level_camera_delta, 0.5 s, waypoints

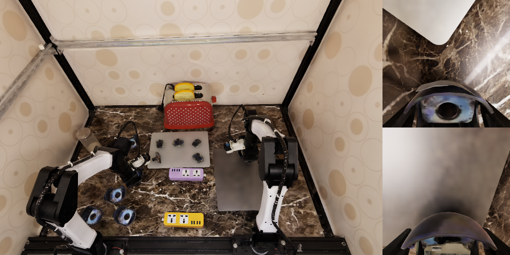R 237 868 499, 0 100 0, -3 0 100, 86. L -297 882 395, 13 99 8, 59 -1 -81, 83. Camera 903, -3 79 61, 100 3 0

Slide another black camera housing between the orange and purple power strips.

R492451495503505509501 L502500499500501500480
